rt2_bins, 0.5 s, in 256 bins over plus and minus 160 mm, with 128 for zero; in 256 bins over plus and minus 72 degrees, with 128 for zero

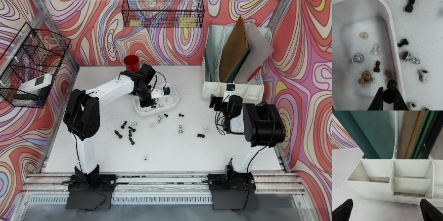R 413 -306 96, 94 6 -32, 2 -99 -11, 90. L 364 50 109, 20 -26 -95, -97 -16 -16, 15. Camera -196 -28 879, 56 1 -83, 0 -100 -1

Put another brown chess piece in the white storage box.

0 128 128 128 128 128 128 0 175 113 67 108 135 160 254
